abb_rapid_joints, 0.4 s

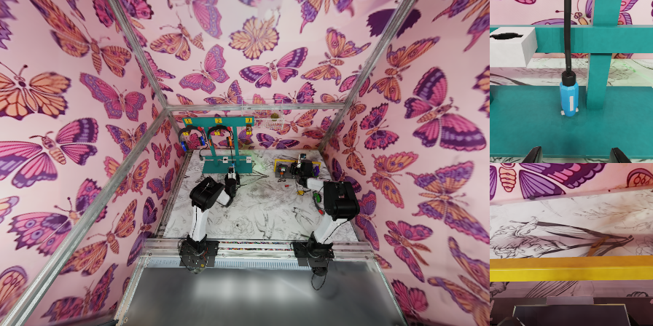R joints 2 106 54 21 4 6, 498 -303 90, 86 -5 -51, -9 -99 -6, 64. L joints -29 122 42 70 -29 -5, 457 148 65, 99 2 -16, 2 -100 1, 47. Camera -107 35 872, 63 3 -78, 2 -100 -2
T_ROB_R: MoveAbsJ [1.5,106.1,54.1,21.1,4.4,5.8], vmax, fine, tool0;
T_ROB_R: g_MoveTo 63.9;
T_ROB_L: MoveAbsJ [-28.9,122.5,41.6,69.8,-29.1,-5.4], vmax, fine, tool0;
T_ROB_L: g_MoveTo 46.7;

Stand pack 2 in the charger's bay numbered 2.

T_ROB_R: MoveAbsJ [3.7,108.4,45.6,39.3,8.6,2.7], vmax, fine, tool0;
T_ROB_R: g_MoveTo 49.8;
T_ROB_L: MoveAbsJ [-28.7,122.2,41.5,69.1,-28.3,-5.5], vmax, fine, tool0;
T_ROB_L: g_MoveTo 48.2;
